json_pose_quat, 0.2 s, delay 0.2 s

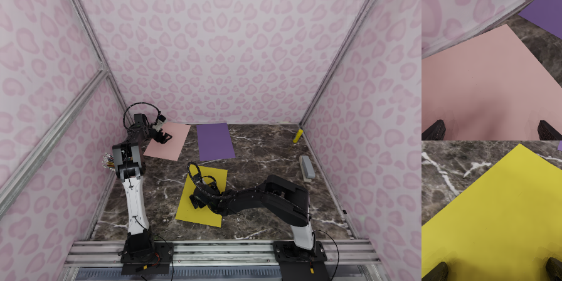R 258 103 16, 61 40 -69, 55 -83 1, 88. L 617 325 50, 57 -52 -63, -67 -75 1, 87. Camera -114 64 847, 65 -2 -76, -1 -100 1
{"right": {"position": [0.258, 0.103, 0.016], "rotation": [0.110, -0.878, -0.268, -0.380], "gripper": 0.088}, "left": {"position": [0.617, 0.325, 0.050], "rotation": [0.159, 0.844, -0.319, 0.400], "gripper": 0.087}}

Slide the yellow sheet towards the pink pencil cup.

{"right": {"position": [0.235, 0.152, -0.032], "rotation": [0.089, -0.871, -0.354, -0.328]}, "left": {"gripper": 0.089}}
